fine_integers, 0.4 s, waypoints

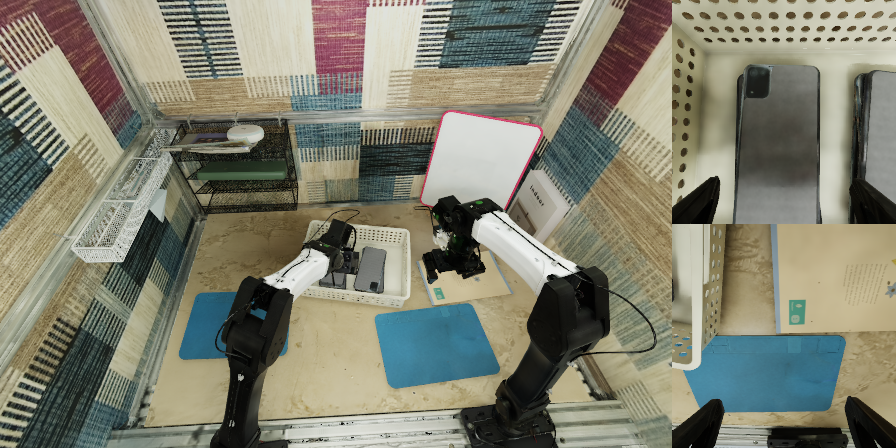R 318 -249 152, -2 -1 -100, 0 -100 1, 92. L 464 30 73, 51 -15 -85, -29 -96 0, 92. Camera -72 88 879, 65 -7 -76, -14 -99 -2
31793,-24872,15202,31300,-40,-247,9240,46425,3016,7298,29148,-4334,8364,9240

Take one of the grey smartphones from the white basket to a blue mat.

31825,-24814,15150,31329,43,-317,9240,47512,3169,5963,28915,-4422,8857,9240
